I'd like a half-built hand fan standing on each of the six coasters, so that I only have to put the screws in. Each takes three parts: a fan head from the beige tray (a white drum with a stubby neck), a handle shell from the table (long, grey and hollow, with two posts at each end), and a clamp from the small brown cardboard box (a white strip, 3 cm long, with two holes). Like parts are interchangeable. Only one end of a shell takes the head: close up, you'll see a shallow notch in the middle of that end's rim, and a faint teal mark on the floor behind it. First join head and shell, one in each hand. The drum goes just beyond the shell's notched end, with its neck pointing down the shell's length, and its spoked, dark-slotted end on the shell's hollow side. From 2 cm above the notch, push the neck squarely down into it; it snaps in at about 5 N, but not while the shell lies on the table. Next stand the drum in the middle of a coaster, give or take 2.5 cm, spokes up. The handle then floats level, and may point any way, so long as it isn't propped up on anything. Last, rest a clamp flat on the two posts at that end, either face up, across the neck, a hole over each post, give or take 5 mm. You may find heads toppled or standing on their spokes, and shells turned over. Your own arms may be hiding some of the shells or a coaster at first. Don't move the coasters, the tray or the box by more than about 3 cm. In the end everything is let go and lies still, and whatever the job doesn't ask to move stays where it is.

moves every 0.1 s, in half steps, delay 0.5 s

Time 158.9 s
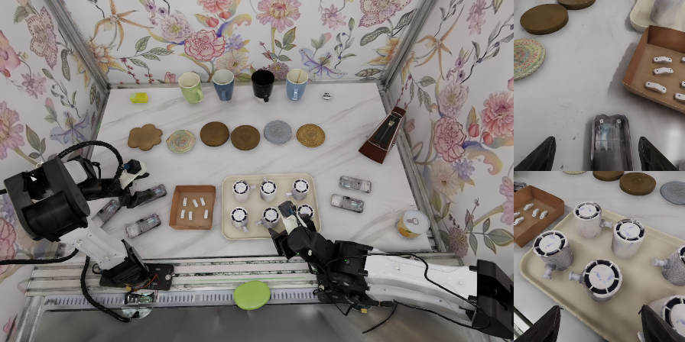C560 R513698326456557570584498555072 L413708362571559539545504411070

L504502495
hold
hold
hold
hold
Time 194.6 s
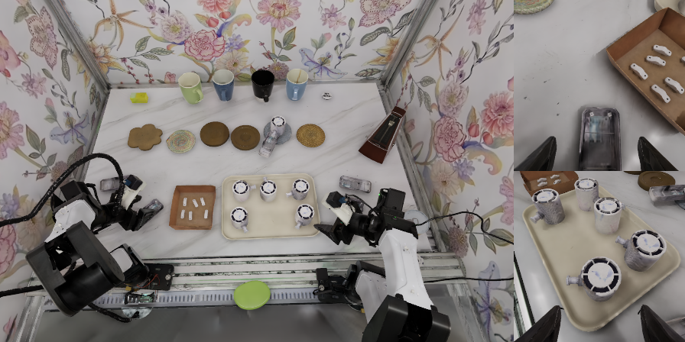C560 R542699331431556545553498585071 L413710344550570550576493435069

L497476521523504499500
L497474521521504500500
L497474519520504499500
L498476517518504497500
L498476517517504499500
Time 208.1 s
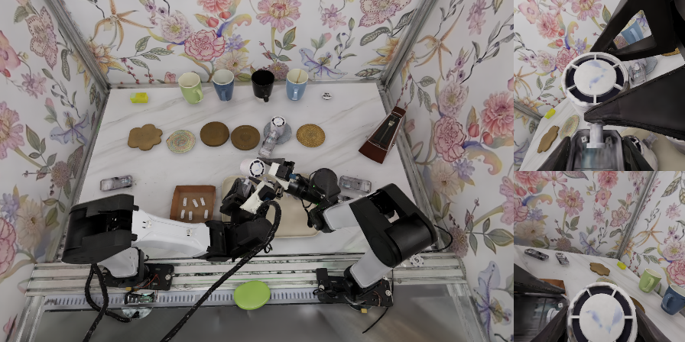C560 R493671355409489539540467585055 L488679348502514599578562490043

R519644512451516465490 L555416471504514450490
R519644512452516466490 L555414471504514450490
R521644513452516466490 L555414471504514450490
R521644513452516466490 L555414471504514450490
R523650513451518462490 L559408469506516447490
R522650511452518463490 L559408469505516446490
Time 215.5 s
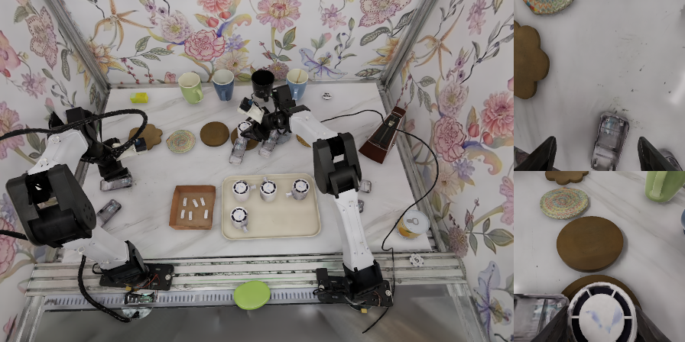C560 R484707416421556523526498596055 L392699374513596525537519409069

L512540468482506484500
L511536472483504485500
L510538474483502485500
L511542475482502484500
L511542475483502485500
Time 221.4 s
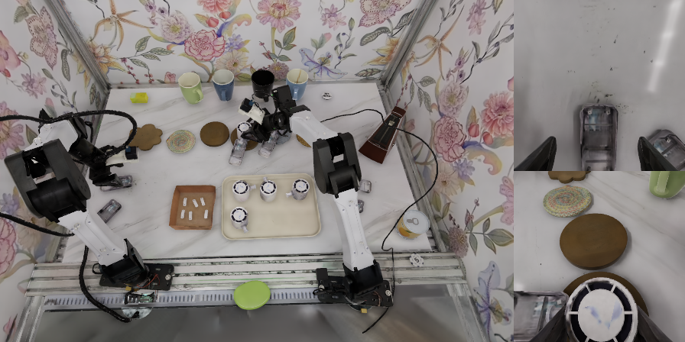C560 R485708415420557520526501597056 L387707369525597504523498403069

R497496500
R497496500
R497496500
hold
hold
hold
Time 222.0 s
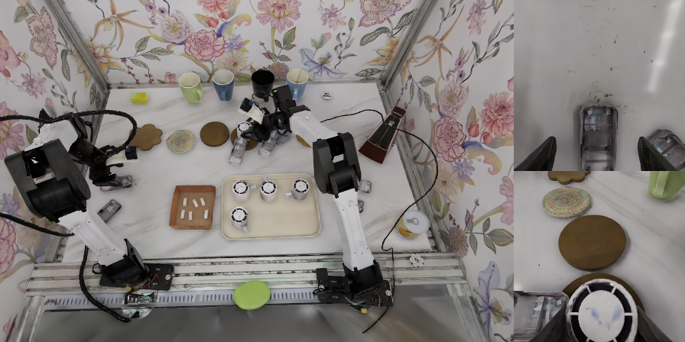C560 R484708415420556521525500597056 L387707369525597504523498403069

hold
hold
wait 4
R501500498499502502516 L503518500500502503500
R501500498499502502516 L504536501502504504500
R501500498499500502509 L506552500
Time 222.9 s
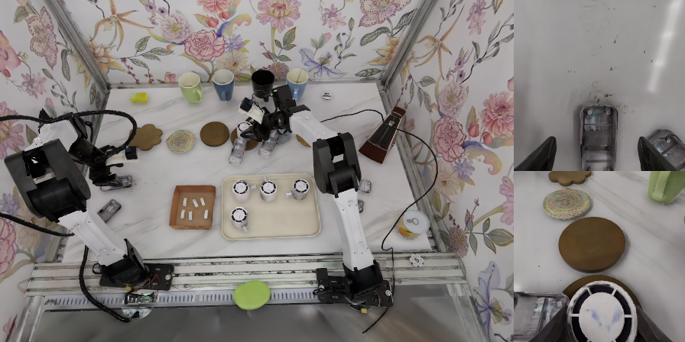C560 R484708416420556521525499597056 L387707369525597504523498403069

L507564495
R507482495 L507558498
R511462494 L507556498
R515448492 L508546497
R518434495 L509540492493502499500
R518420500 L511534491491502498500
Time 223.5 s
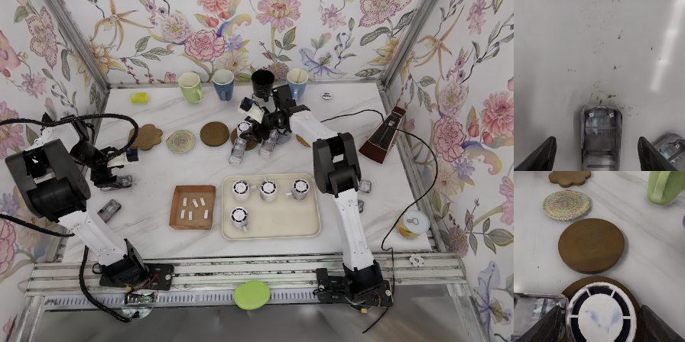C560 R484707416419555521525499597071 L387710369523597506523501403069

R516418503507502501500 L512532486491502498500
R514416505510502501500 L513532485490502496500
R514418502510500501500 L512532484490502496500
R513422503509500502500 L512526486491502495500
R516424503509500502500 L507516492
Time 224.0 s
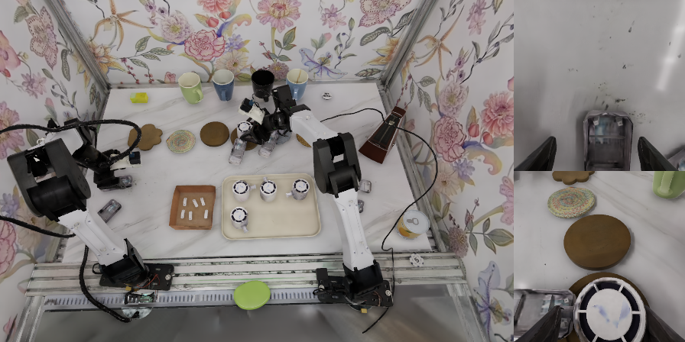C560 R485708414420557518524503597071 L386714371521597509522504403069

R516426503507502501500 L503504497
R516424500509500502500
R514424502510500501500
R511430502510500501500
R510436504510500501500
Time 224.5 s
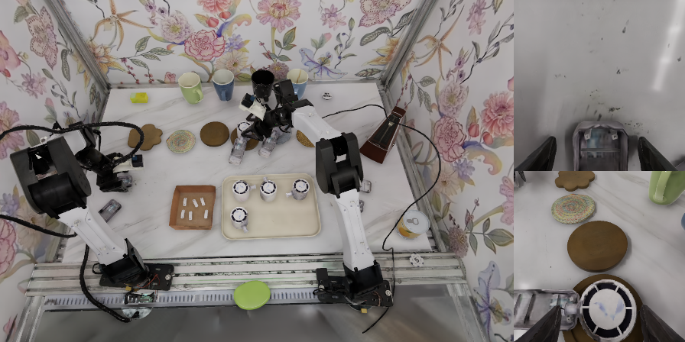C560 R486703414420557518524503597071 L388718369523597505522500402069

R509442502509500502500
R510444501509502502500
R509444502509502502500
R509448502509502502500
R506468502507500501500
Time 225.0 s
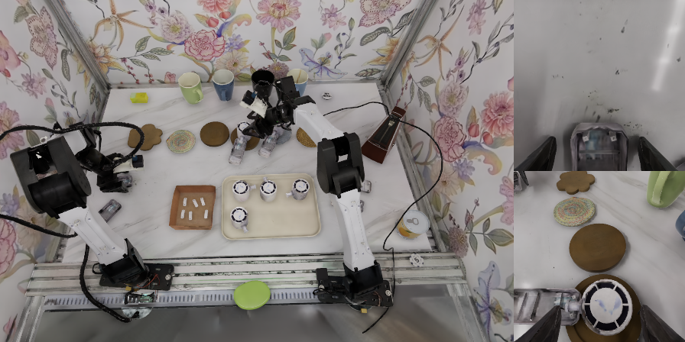C560 R486700414420557518524504597071 L388718369523597505522500402069

R504494501
R501512498
R500514500
R500514500
R500514500
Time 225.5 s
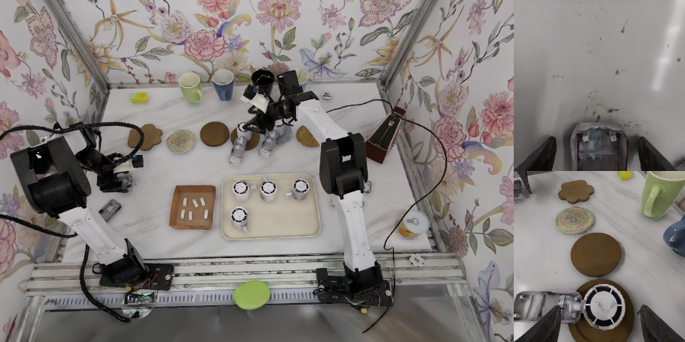C560 R487692415419555521525500597071 L388718369523597505522500402069

R499512502
R499512502
R499512502
R500512500
R500512500
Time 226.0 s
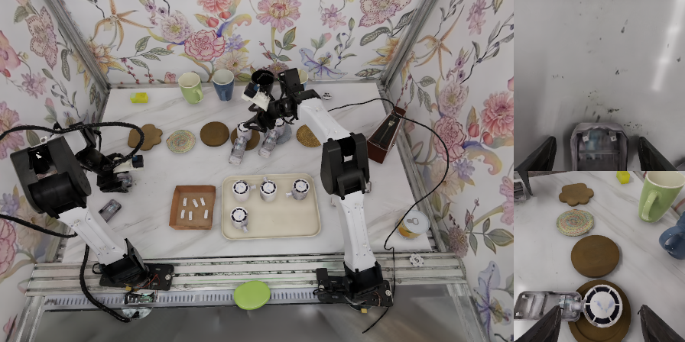C560 R488691415419555521525499597071 L388718369523597505521500402069

R499512502
R500512500
R500510500
R500510500
R500508500
R500506500
R500504500
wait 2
R518490489497506497500 L501500498500500500460
R537478476497510495500 L500500500500498500460
R557464459497516492500 L501490498500498500460
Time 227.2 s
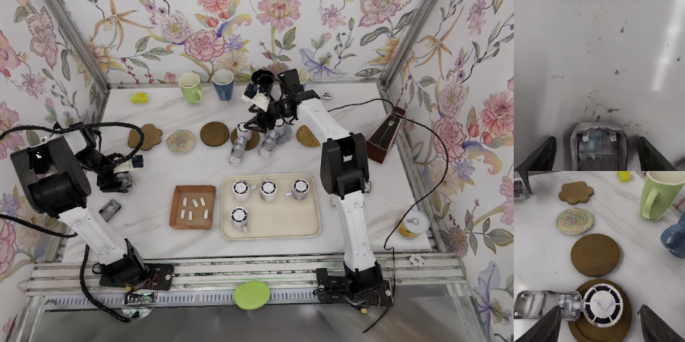C560 R488692415419555521525499597071 L388718369523597505521500402069

R568424456502522491500 L500478500500498500460
R567396463511522494500 L500468500500498500460
R563398462514522493500 L504454501499496502460
R564422455509522492500 L505442507503494503490
R567448445504524490500 L506432511505494504490
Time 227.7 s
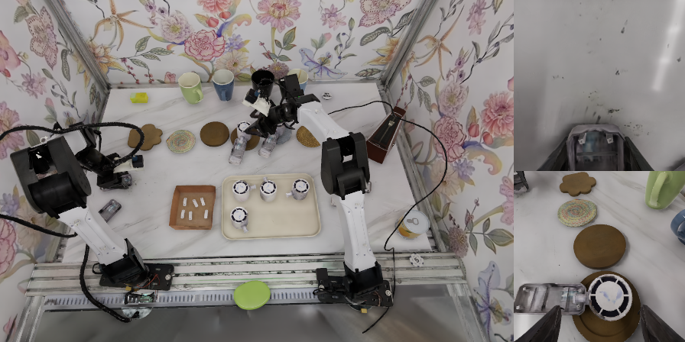C560 R490698411421559518526505597071 L388718369523597505521500402043

R553460461502520491500 L504438511506492505490
R551460460505520491500 L515444513506486505490
R554462454505520491500 L528454511506480505490
R562468435502522491500 L538458512505474507490
R550462456505520494500 L530464508505476507490
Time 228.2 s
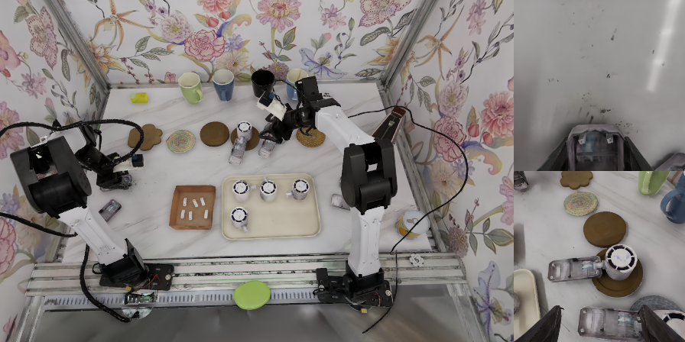C560 R502688400426563526536504593071 L389716368525597502521496402043

R548466457507520492500 L529472507506474505490
R548478452507520492500 L527478508508470507490
R557490435502522491500 L533480508508468507490
R548484452504518493500 L525476514509474508490
R545482457507518492500 L522476517512472508490
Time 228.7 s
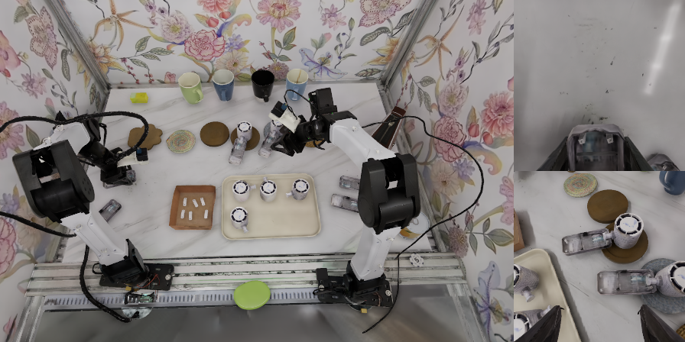C560 R513687389433567530545505589071 L395710369523597503527496404043

R545492452505520491500 L522480517512470508490
R551506433502522491500 L529482512510468506490
R542496452504518493500 L521480516510474506490
R541498456507518492500 L517490517513472506490
R541504456505518491500 L515500516513472506490
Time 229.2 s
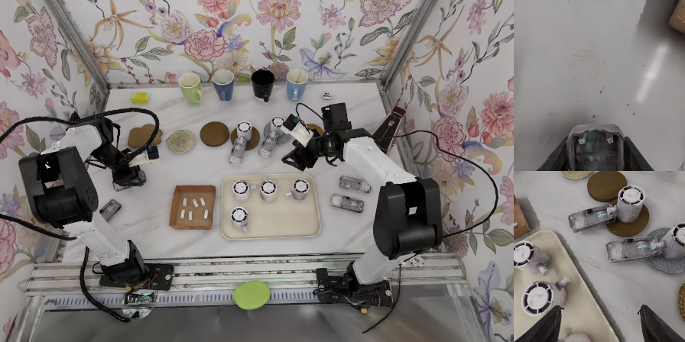C560 R521688378438570536553503585071 L403710367522597503538495408043

R543516445502520491500 L517506515513474506490
R539510452504518493500 L514502520513476506490
R533506465505516494500 L502500525516482506490
R528504477505514494500 L492498527517486507490
R524502481504514495500 L488498526517490507490
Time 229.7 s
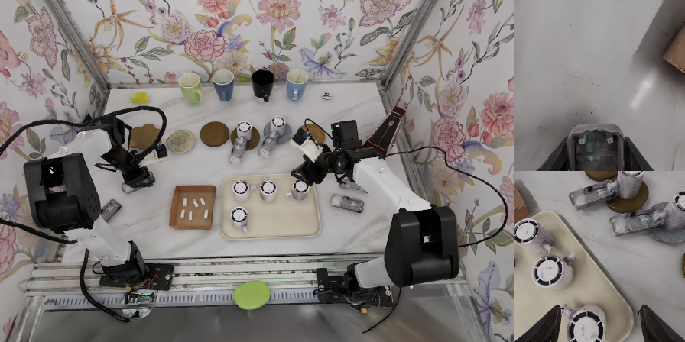C560 R528691366444573540560502580071 L410711366522597506550494413043

R520500486504512495500 L488496526515492508490
R519496487505512497500 L489496525515494508490
R518496489505510497500 L489496525513494506490
R516496490505510497500 L490500520512494508490
R516496490505510497500 L490500520510494506490
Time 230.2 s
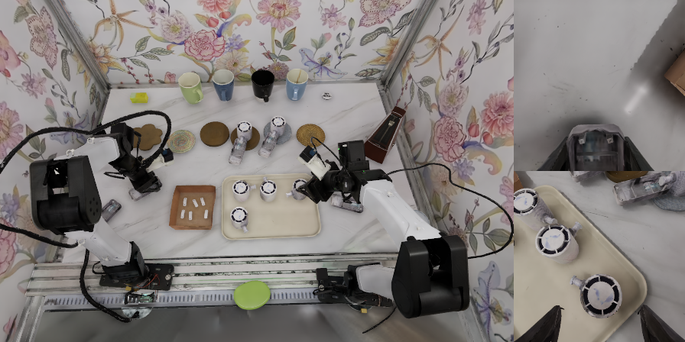C560 R533696357450576542565501576071 L413715365521598506557493418043

R516496490505510497500 L488502519510496506490
R514492496505508497500 L490498518510496506490
R513490501505508497500 L490496518508496507490
R510488504505506497500 L490494518508496507490
R510488504505506497500 L490494518508496507490
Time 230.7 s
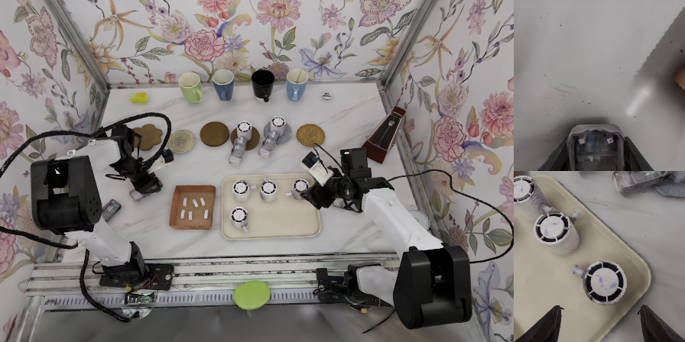C560 R535698353452576543567501574071 L413717365521597509558495419043

R510488504505506497500 L490494518508496507490
R509488502505506497500 L490494518508496507490
R507490504504506498500 L490494518508496507490
R504494501 L490494518508496507490
L490494518508498507490
L490494518508498507490
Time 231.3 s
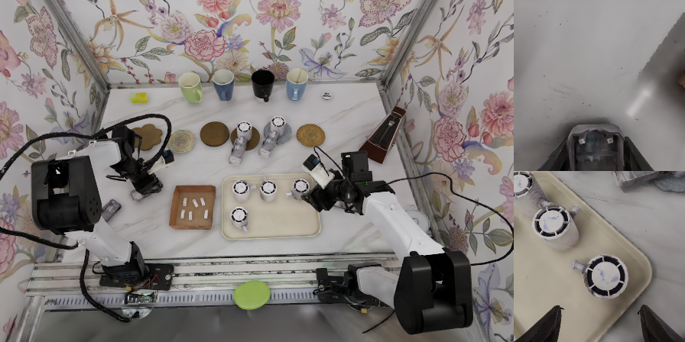C560 R536699352453577544568500573071 L413718365521597510558496419043

L490494518508498507490
L490494518509498505490
L490494518509498505490
L490496518509498505528
L490498518508498507528
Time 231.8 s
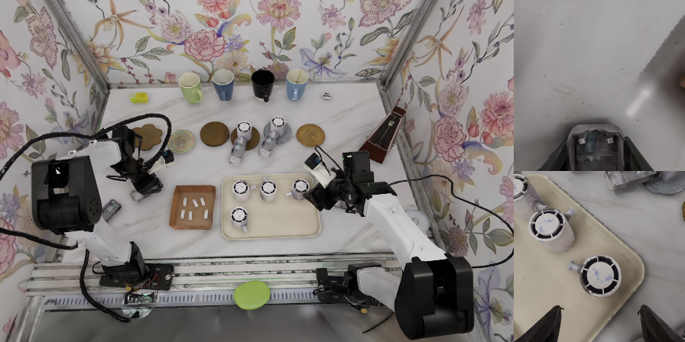C560 R537698353455576547570498571071 L413718365520597510559496419043

L491498513506498505525
L495498506
L495474503
L494448500
L494440500505500488500
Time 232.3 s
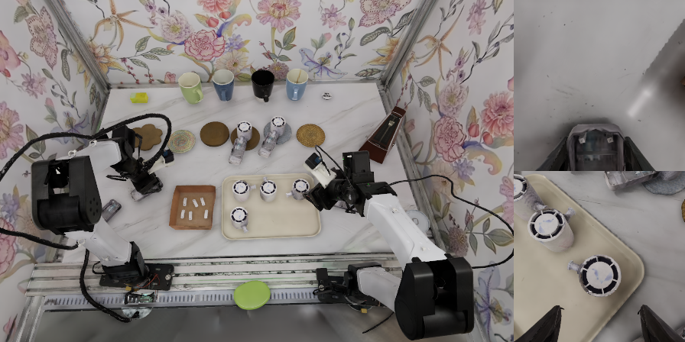C560 R537697353455576547570498571071 L413718366519597511559497419056

L497436500511500478500
L501456496518502465500
L510474495520504456500
L517486496527508452500
L520492499531508450500
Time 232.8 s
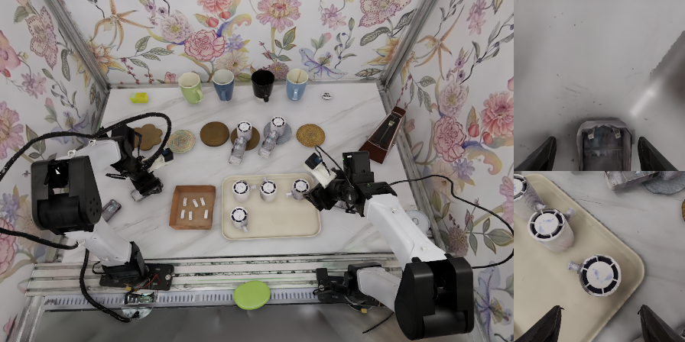C560 R537698353455576547570498571071 L412716367518598512559499419069

L520486507538508451500
L518480513545506452500
L514474515548506454500
L511472512551504457500
L509466514550504461500
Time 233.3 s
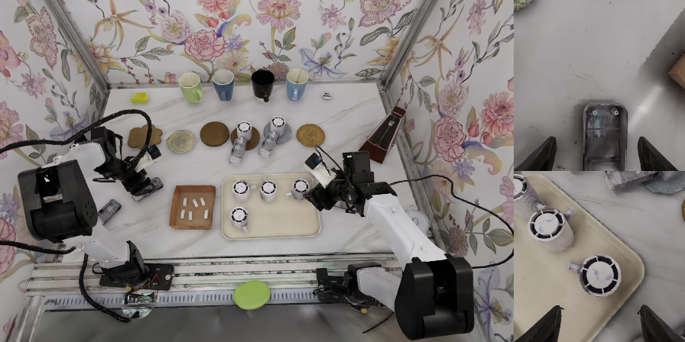C560 R537698353455576547570498571071 L409713366535592519562492422069

L509466511547504464500
L509470511535506475500
L511474509526506483500
L512478508518506489500
L510482504514504491500
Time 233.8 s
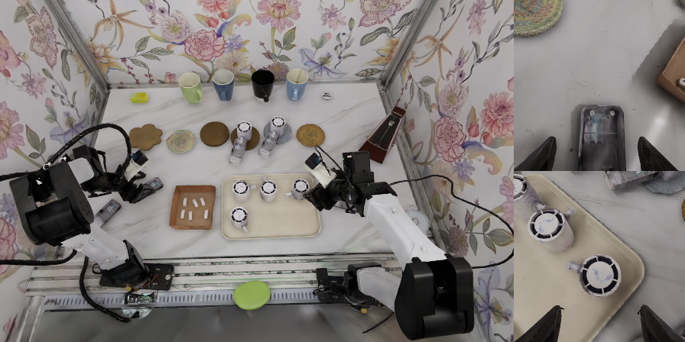C560 R537698353455576547570498571071 L409713365556574538562493422069

L509486502509502492500
L508488499507502492500
L506490500505502494500
L503492500504502495500
L502494501
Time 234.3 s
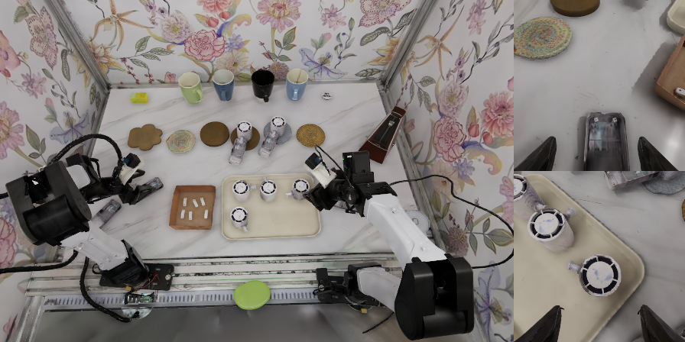C560 R537698353455576547570498571071 L409710366563562547561498421069

hold
hold
hold
hold
R488518511 L511516502
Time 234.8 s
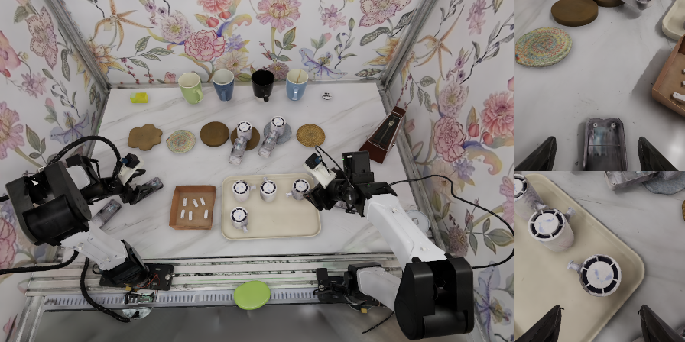C560 R537698353455576547570498571071 L410709367565558549560500420069

R479532518 L520526504
R480534523 L521530503
R479532527 L517530505
R484524534507504498500 L506526508
R485522535508504499500 L503526508
R488522532507504498500 L505524507
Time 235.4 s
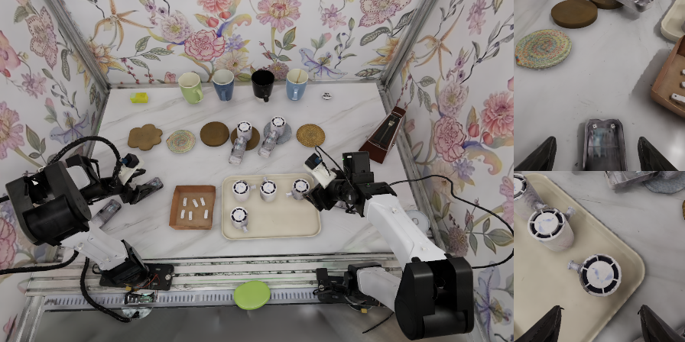C560 R537699353455576546570499571071 L411709367566557549560500420069

R491516529507504498500 L506522505
R492512527507504498500 L505518504
R492512525505504497500 L502518501
R493516523 L500518500
R491518522 L500520500
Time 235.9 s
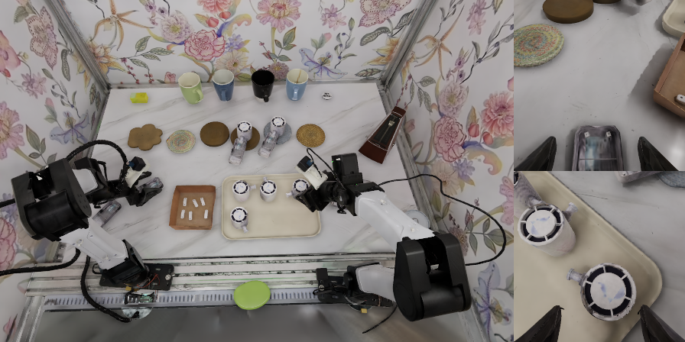C560 R533705355454577544569500572071 L414714367566557549560499420069

R497514519 L500516500
R498508517 L501512498
R499504513 L501510498
R501504511 L501510498
R499504510 L501508498
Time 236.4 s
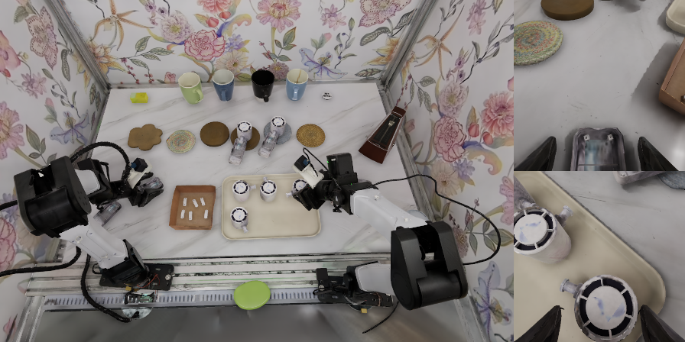C560 R531708357454576545569500572071 L414716367566557549560500420069

R499506510 L501508498
R501504508 L500506497
R502504507 L498506499
R502500504 L500506497
L500506497
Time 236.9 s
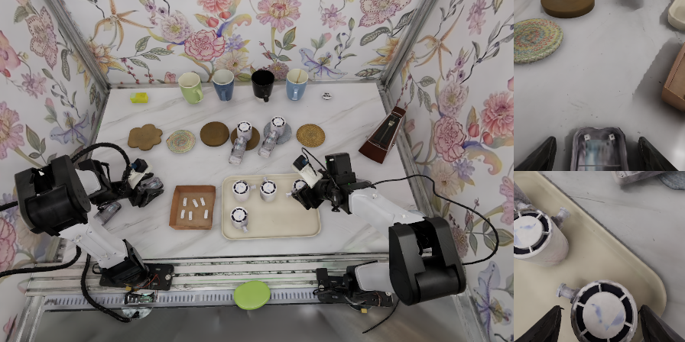C560 R531708358454576546570499572071 L414717368566557549560500420069

L498506496
L498506496
L498506496
L498506496
L498504496
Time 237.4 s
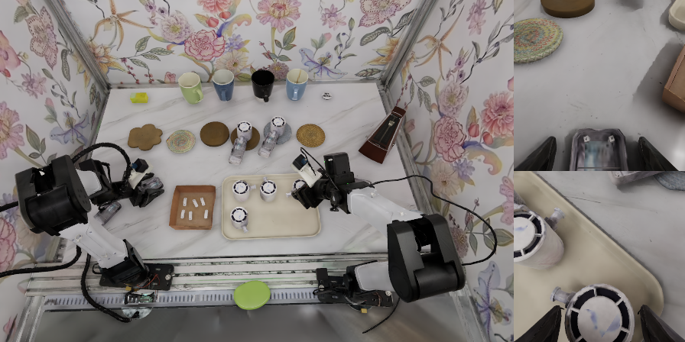C560 R531709359456576547571497571071 L414717368566557550560500420069

L498504496
L500504497
L498504499
L498504499
L498504499
L498504499
L498504499
R500500500499498502460 L498504499499500502460
R500500500499498502460 L498504499499500502460
R500500500499498502460 L501504496496500499460
R498500499499498502460 L502502494496500499460
R498500499499498502460 L502502494497500497460
R498500499499498502460 L502502494497500497460
R497488500 L501478498
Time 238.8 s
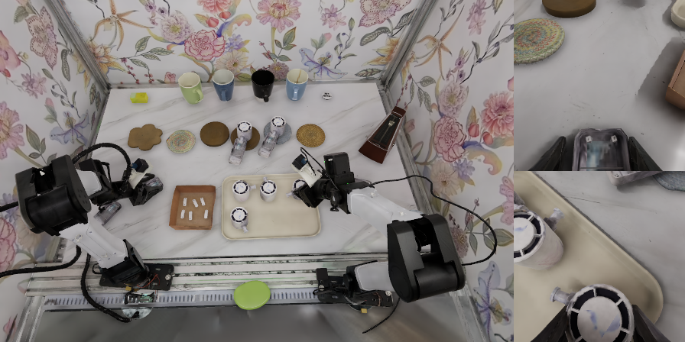C560 R531709359456576547571497571053 L414717368565557550560501420047

R497476500 L500456500
R500460500 L507424501492502503490
R502442504 L515396508492504506490
R502422507509500502490 L530398521490508515490
R502408510512500505490 L543420524484510521490
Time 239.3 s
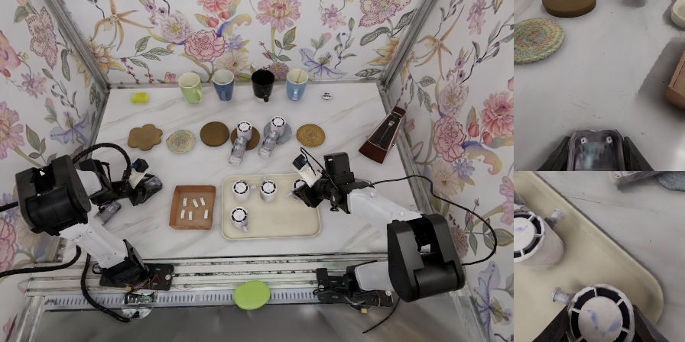C560 R531709359455576547570498571052 L414717368565557550560501420043

R495408514516500512490 L551456518475508526490
R489414522518500516490 L549474514474506530490
R480426525521498521490 L544472520478502537490
R475428531523498525490 L543470527486500541490
R474428539527498527490 L542466531491498543490
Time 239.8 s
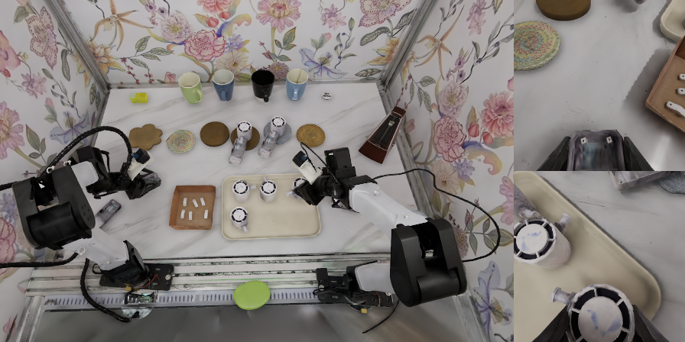C560 R530704359455577544570500572052 L417708368562568540558495419043

R472422544532498531490 L542466531494496546490
R473422546535498530490 L545458531502492547490
R473426543535496530490 L547452531507492546490
R473432537533496529490 L551442529516490546490
R475438531530494529490 L553434531523488544490
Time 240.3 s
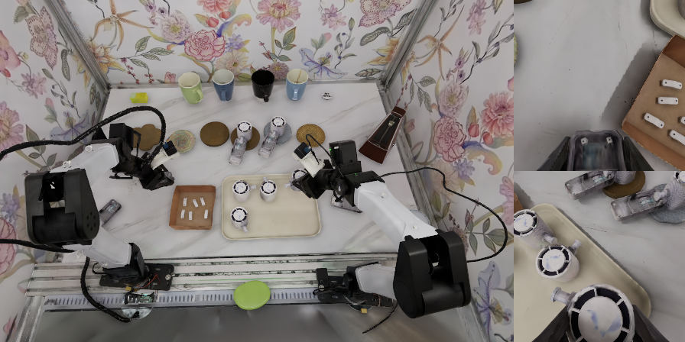C560 R528694361447571547568502573052 L428707367544588518553491415043

R476442527530492529490 L557426529531488541490
R478442526529492528490 L561420527536488537490
R484452518524494521490 L541436526531488522490
R484450515525494520490 L543434524535488518490
R487448512527494521490 L547428520539488516490
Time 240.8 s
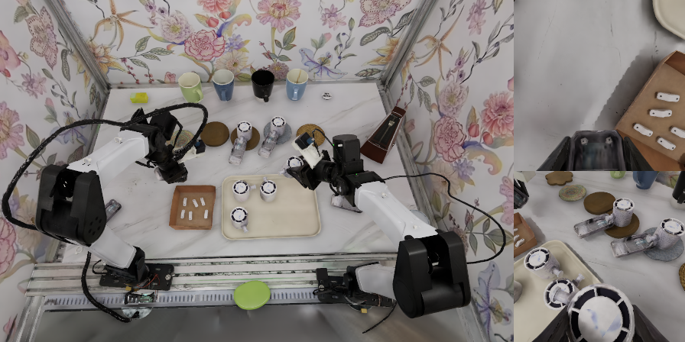C560 R522685366436554554565502576052 L438702368511598513550506414043

R491456511522494517490 L548430521538492512490
R491454511524494518490 L565424517543496506490
R489450509524492518490 L563422513544494504490
R492454506522494517490 L555428513541494502490
R492454503522492517490 L564422509545496497490
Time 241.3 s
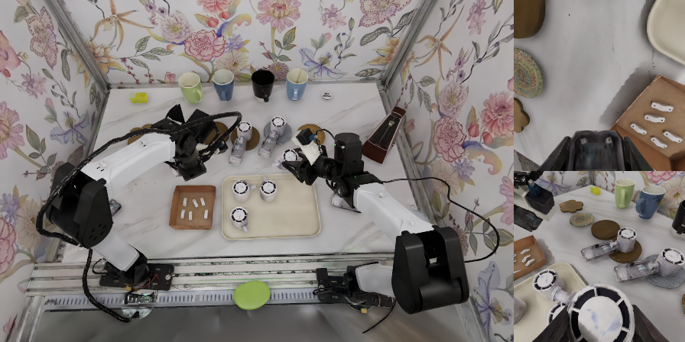C560 R518679369427540555561501579052 L447693368485595527546531416043

R492452501525492517490 L565420504548496494490
R494456500524492515490 L559426506543496493490
R494456498524492515490 L568424498547498488490
R494454495525490517490 L569422494550498485490
R495458496524492515490 L561428495546498484490
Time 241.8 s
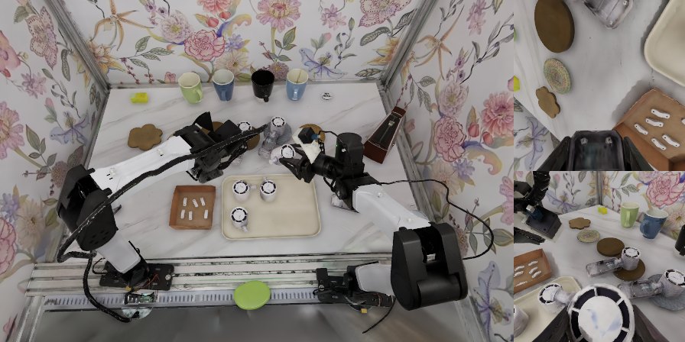C560 R516674369421528554556500583052 L458684367475585546538553424043

R497458492524492515490 L570430487547500480490
R496456489526490515490 L574434482550500477490
R498460490523492513490 L562442488544500477490
R498462487523490513490 L568454480545502473490
R497462482526490512490 L572464473547504467490
